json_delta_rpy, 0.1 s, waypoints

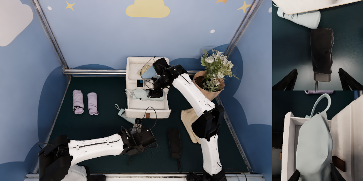R 412 -17 223, 17 46 -87, 98 -1 19, 45. L 187 55 109, 50 -8 -86, -21 -98 -3, 79. Camera -116 64 885, 64 -1 -77, 0 -100 1

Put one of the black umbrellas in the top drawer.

{"right": {"position": {"x": 0.6, "y": -0.4, "z": 0.3}, "rotation": {"roll": -0.1, "pitch": -0.6, "yaw": -0.1}, "grip": 0.00}, "left": {"position": {"x": 5.7, "y": -7.6, "z": -6.2}, "rotation": {"roll": -1.4, "pitch": -0.8, "yaw": 1.2}, "grip": 0.88}}
